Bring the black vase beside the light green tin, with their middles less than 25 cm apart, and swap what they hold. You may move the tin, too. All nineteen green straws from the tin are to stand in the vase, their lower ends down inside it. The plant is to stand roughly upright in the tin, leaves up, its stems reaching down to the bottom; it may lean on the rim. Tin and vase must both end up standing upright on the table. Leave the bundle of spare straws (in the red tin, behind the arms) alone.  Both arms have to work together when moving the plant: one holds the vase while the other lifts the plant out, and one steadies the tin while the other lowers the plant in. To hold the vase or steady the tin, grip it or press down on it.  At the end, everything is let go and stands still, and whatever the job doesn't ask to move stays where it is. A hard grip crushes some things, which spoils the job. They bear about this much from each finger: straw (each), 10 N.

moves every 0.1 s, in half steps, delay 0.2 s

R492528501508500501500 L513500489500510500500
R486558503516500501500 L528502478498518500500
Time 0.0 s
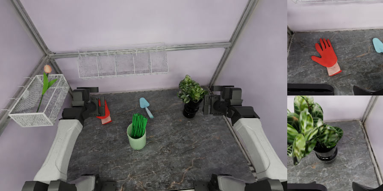C549 R588662359498568573600503500072 L433661357495564577600503503074

R480588501520502499500 L538502467498528500500
R482576503512502501500 L536510468496526502500
R485568515518504501500 L543522459490530501500
R487562521526506502500 L548536449486534503500
R483576515526506502500 L550542443482538503500
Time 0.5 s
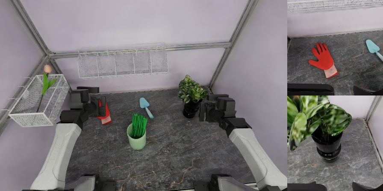C549 R585674358497562579600502502072 L437656355502559581600503495074

R481584511524506502500 L550544439482540503495
R481578517528508502500 L550540439482538503495
R483574517532508502500 L550542439482538503500
R482574523534508502500 L554544436480542503495
R486576529532508502500 L557544432480544505493
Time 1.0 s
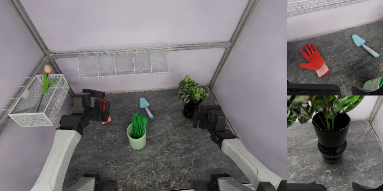C549 R580691359497551586600502503072 L445656348518559578597504474069

R490562527526508504500 L548544437480538505500
R495544538522508503500 L553544431480542505496
R498528552520506503500 L555544428482546505493
R499518542516506503500 L564544420482550505494
R501510522510504503500 L566542416482554507495
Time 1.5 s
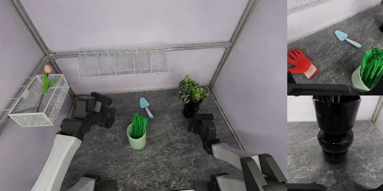C549 R578705364498540591600502501072 L455656340535561571588505452055

R503492510508504503500 L564540416482554507500
R504496504504504502500 L562540418482554507500
R504506498 L538540436482538507500
R504508498 L534538440483534507500
R504508498 L532536442483532507500
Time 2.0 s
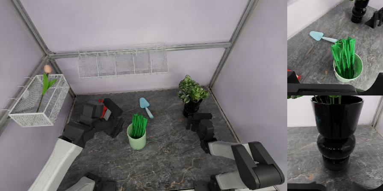C549 R577705367498536593600502501072 L468657328554563556569505427050

R504510496 L536534440485534507500
R502510496 L521534451485526507500
R502510496 L515532457485522507500
R500510496 L513532461485520507500
R500508496 L515532459487520507500
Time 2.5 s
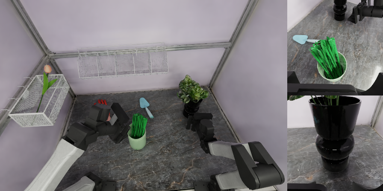C549 R578705368499536593600503500072 L473658323561564546558504418050

R500506496 L513530463487518507500
R500504498 L510530465487518507500
R500504498 L508530466487516509500
R500504498 L510530467487516509500
R500504498 L508530468487516509500
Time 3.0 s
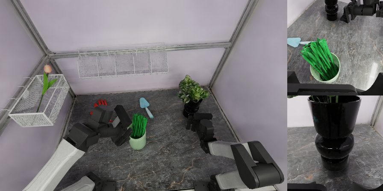C549 R578706367500537593600503499072 L476658320565564541550504414050

L502530474487512507500
L497528480487508507500
L497528482487508507500
L497530482487506509500
L497530482487506509500
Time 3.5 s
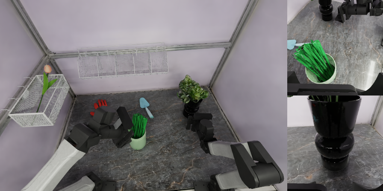C549 R578706367500537593600503499072 L478658318567564537546504411050

L497528484487504507500
L497524490490504505500
L498518494494502504500
L498510496
hold
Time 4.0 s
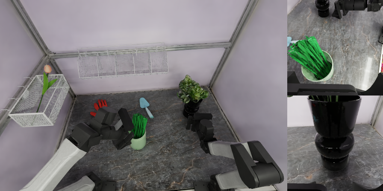C549 R578706367500537593600503499072 L478661315566568532543501410050

hold
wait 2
R501500514 L521508517500500502500
R502498530 L542518533500500504500
R501492548 L559524546500498504492
R500476564506498500500 L566518561504494502492
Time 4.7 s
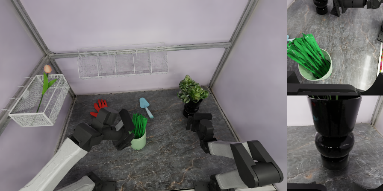C549 R578708367500538592600503499072 L478663315565570530542499409050

R500474564508498501500 L564512566508490501500
R498486556506498500500 L562506566510488497500
R497498546 L550504560513488493495
R497498544506496500500 L541500551515488491500
R497494544508496501500 L529506540515490491500
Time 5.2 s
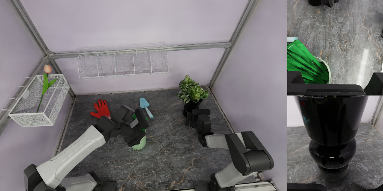C549 R579709375502540592600502497072 L488673320560577523539496408041

R497488548510496501500 L522522532511492493500
R497482550512496501500 L516534525506492494500
R497480550512496501500 L514530523506492496500
R497478546512496501500 L516520525508492495500
R495476538510494501500 L516506525508490495500
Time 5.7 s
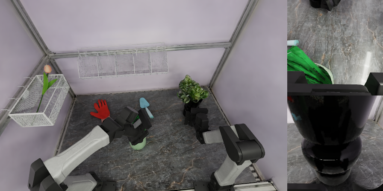C549 R579714380502541591600503497072 L491679323561575525540498408037

R496474530510494501500 L514504523508492495500
R496474524510496501500 L512506523506492494500
R497476522508496499500 L511512521506492494500
R495476522508496499500 L511514519504492496500
R495478522508496499500 L511512519504492496500
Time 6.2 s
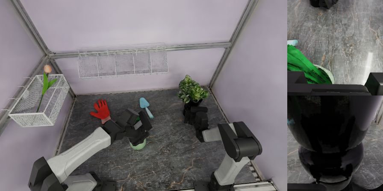C549 R579714382501540592600503497072 L492683324562574527540499408037

R497480518506496498500 L513504521506492496500
R497488510 L511500519506492494500
R500496504 L511496519506492496500
L509496517504492496500
L509494517504492496500
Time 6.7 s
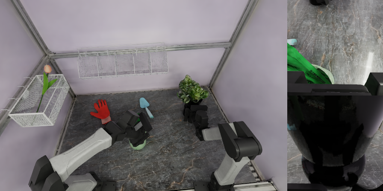C549 R578711385500537593600503499072 L492685324562574527540500408037

L509494517504492496500
L507494515504492496500
L505496510502494498500
L504498506
hold
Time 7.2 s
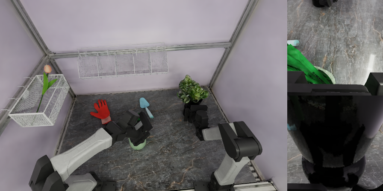C549 R578711385500537593600503499072 L493684326562573530543501410037

hold
hold
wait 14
R500502500500500500493 L500496500502502500493
R500502500500500500493 L500498500502502500493
R500502500500500502487 L500498500500502500487
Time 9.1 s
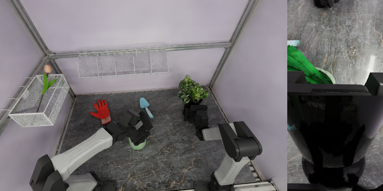C549 R578711385499537593600503500071 L494685326562573530544500410033

R500502500500500500493 L498498500500500500487
R500500498500500500487 L498498500500500500487
R502500498500500500493 L498500500500500500492
R500502498500500500493 L498502498500500500492
R500502498500500500493 L498502498500500500496
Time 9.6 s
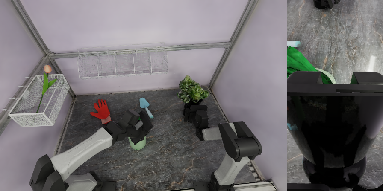C549 R578711385499537593600503500069 L494684327562572531544501410004

R502500498
R500500500
L498502498500500500514
L498502498500500500496
R500500498 L498502498500500500495
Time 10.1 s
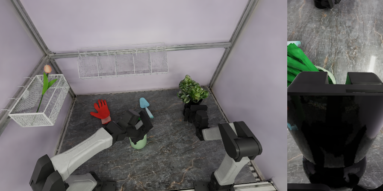C549 R578711385499537593600503500069 L494684327562572531544501410004

R502502498 L498502498500500500495
R500500500
R500500500
R500500498
R500500500
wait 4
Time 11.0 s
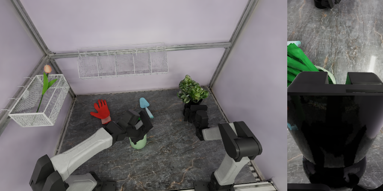C549 R578711385499537593600503500069 L494684327562572531544501410004

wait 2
R500504498500498502490 L515492491
R500504496500494502490 L527480484498502500496
R501506490500484500490 L546480475498504500514
R499506484500476500490 L558478474498502500496
R494506478500466500490 L572478477500500498495
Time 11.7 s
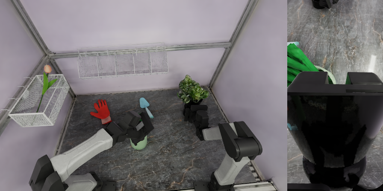C549 R579711385497537593600503502068 L496684323562573529541501409005

R488506471498458500490 L580484475498500498495
R482506467498452500490 L588486476
R474506464496450500490 L594486478500498496500
R467506462496446500490 L591486482
R459506459496444500490 L585488486502496494497
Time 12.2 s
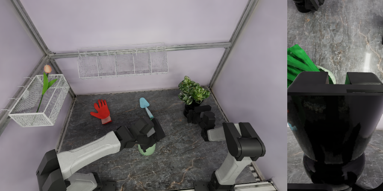C549 R580711384481535592598504519066 L507683315563574524535501406004

R453506459494442500490 L575496491502494494514
R447506458494440500490 L571504493500494494496
R443504460494438500490 L554506502500492494500
R440504464494438500490 L540502507500492494495
R438504464494438500490 L528500508498494496513
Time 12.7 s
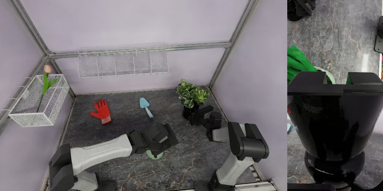C549 R579711381459534584590503543063 L519684310563574523532502405005

R438504466494438502490 L523500510498494498513
R440504468494438502490 L521500509500496498525
R440502472496440502490 L521498509500496498511
R438502472496440504490 L521474509500496496507
R438502472496442504490 L520452507
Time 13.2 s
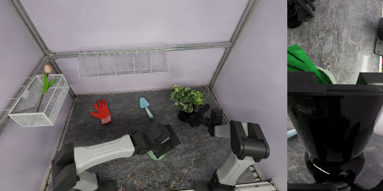C549 R571711378433537565571503571062 L521685310563574524534501406032

R438502472496444504490 L514424505
R436502472496446504490 L502414500
R440500470496454504490 L490432495498498506500
R434500469496454506490 L480440497495500508500
R432500469496452506490 L472446500495502510500
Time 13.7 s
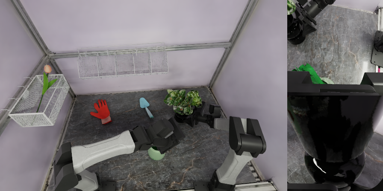C549 R565711377419537545550503587061 L527670312569568527535502406030

R440500472496458506490 L472460502495502512500
R442500472496460506490 L466464522498508504500
R442500470496462506490 L457474545500514498500
R440500472496462506490 L450472561502520494500
R448500472496470504490 L461472539502520494500
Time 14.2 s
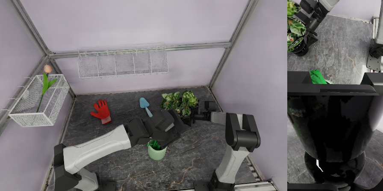C549 R558711377411537528531503595061 L524659316570566527535501406030

R450500473496472504490 L470458532505528486500
R454500473496472504490 L470446534507530480500
R453498479496472504490 L467436546510534477500
R457498479496476504490 L469442540511526481500
R461498477496480504490 L474440534511530479500
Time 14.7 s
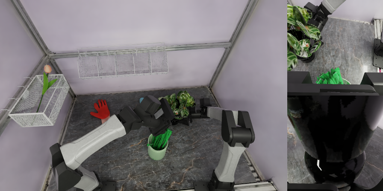C549 R553711376408537515517503599061 L517655329576561522528500404030

R465498478496482504490 L474446534511532479500
R467498480496484504490 L469446544510534477500
R471498482496486504490 L474464534507526484500
R473498482496488504490 L471490520505520492513
R475498484496490504490 L461508509502514500513
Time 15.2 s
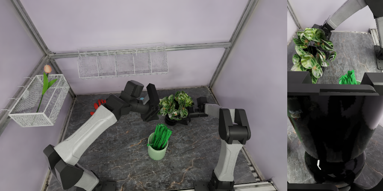C549 R550711375408537509510503599061 L512645340585549519520505402030

R477498484496492504490 L450532499499502508529
R477498486496492504490 L438554494497488516521
R477498486496492504490 L443564490489486509520
R479498487496494504490 L450548501490486501506
R487498489496496504490 L462522524489488485505
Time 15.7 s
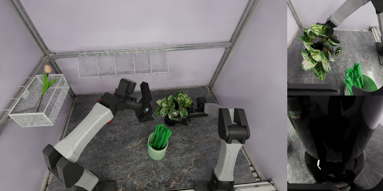C549 R549711375407537506508503600061 L505650342585550517518504402069

R494498494 L475510536486492473500
L489502537480498463500
L498504536477504458500
L510512537473508458500
L516518531473508460500
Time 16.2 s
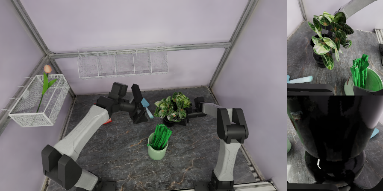C549 R547711373407537504505503600061 L498656348588544520526491404074

L515512517478508470500
L520502507487508479500
L522496505493506483500
L522500505495504488500
L522506503495504492500
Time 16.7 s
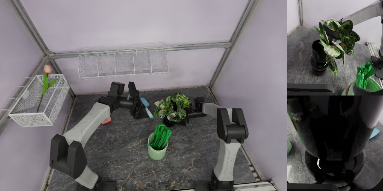C549 R547711373407536503505504600061 L501659353594531514522477405074

L520514501492504493500
L522516499492504495500
L522516497492504495500
L516516497492504495500
L510514497492502497500
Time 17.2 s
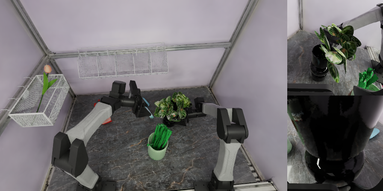C549 R547711373407536503505504600061 L504658355595528514522476405074

L504516496492502497500
L504516494494502500500
L502516494494502500500
L502518494494504500500
L502516494494502500500
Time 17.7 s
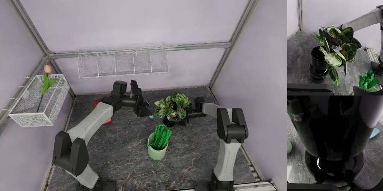C549 R547711373407536503505505600061 L505658355595527514521475406074

L502510496
L500502496
L502496498
L502496498
hold
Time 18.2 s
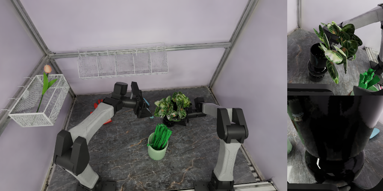C549 R547711373407536503505505600061 L505660355595528513521472406074

hold
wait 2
L522502501500500498500
L544504501500500496500
L556510504
L551516511
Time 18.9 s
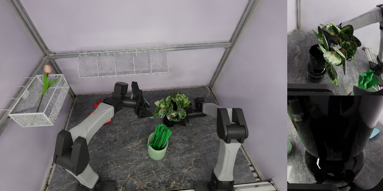C549 R547711373407536503505505600061 L508660354596526511519472406074

L541516521500492502500
L532512524502490502500
L526504524504490502500
L518496523506492500500
L514492525506492500500
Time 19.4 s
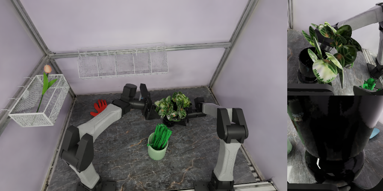C549 R547711373407536503505505600061 L517663353596526508516470406074

L514492525506492500500
L518490523506492500500
L522488524506494500500
L522486524506494498500
L516484525508492499500
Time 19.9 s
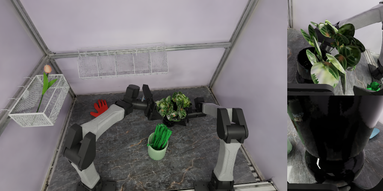C549 R547711373407536503505505600061 L520665353596527509517469406074

L508484523508492501500
L505484522506492500500
L505484520506494500500
L503486520506494500500
L503486520506494500500
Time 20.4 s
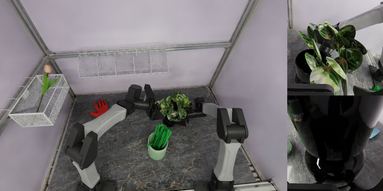C549 R547711373407536503505505600060 L522665354596526509517470406074

L501490516504494500500
L499496510
L500500506
L500502502
hold
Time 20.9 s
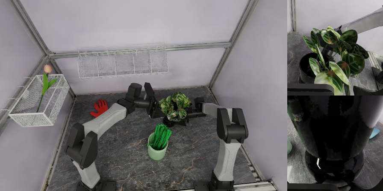C549 R547711373407536503505505600060 L523663356596526512520472406074

hold
hold
L500500500500502500460
L500500500500502500460
L500500498500502500460
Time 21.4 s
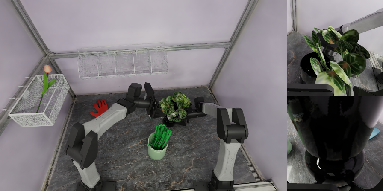C549 R547711373407536503505505600060 L523663356596526513520472406061

L498500498500502500460
L498500498500502500460
L498500498500502500460
hold
hold
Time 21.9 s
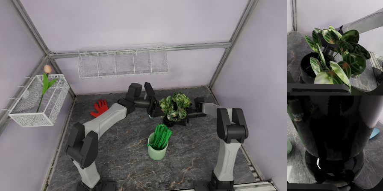C549 R547711373407536503505505600060 L523663357596526512520472406057

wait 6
L500484498
L500468500498500500490
L500454500
L500448500496500500490
L498438500494500502490
L498428500492498503490
L496420496492500501490
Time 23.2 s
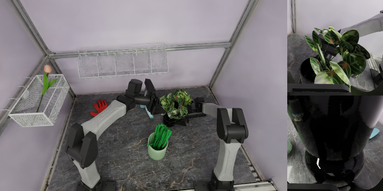C549 R547711373407536503505505600060 L523655357596526512519471406057

L493418491492500501490
L491448489490498503490
L487454489490498503490
L485454489490496501490
L486464493492496501490
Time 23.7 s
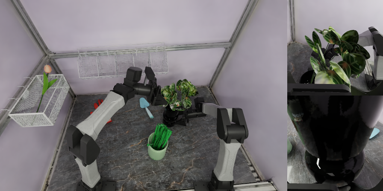C549 R547711373407536503505505600060 L523637356596525510518472406056

L484448493496496498490
L480438493496496498490
L482448497496496498490
L478442495498494498490
L474442492498494498490
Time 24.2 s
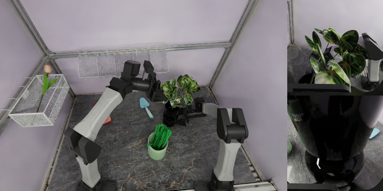C549 R547711373407536503505505600060 L522627355597524510517473405056

L478460497496494500490
L454474501499490508490
L429494505503484518490
L437506508503486518490
L427514511506482524490
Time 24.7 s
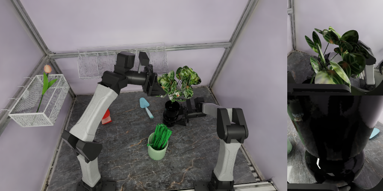C549 R547711373407536503505505600060 L518616353597522512518475405056

L419522513510480529490
L415522516512478531490
L405524518516476533490
L401524517516476535490
L405524516516478533490
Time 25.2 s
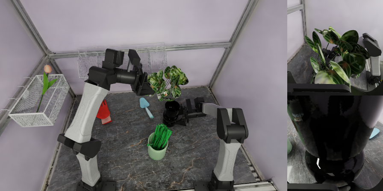C549 R547711373407536503505505600060 L504615354592532521528483405056

L399520509518478535490
L397524507518476537490
L410516500516478533490
R500500500500500500514 L415522482516478535490
R500500500500500500512 L420534463513478539490
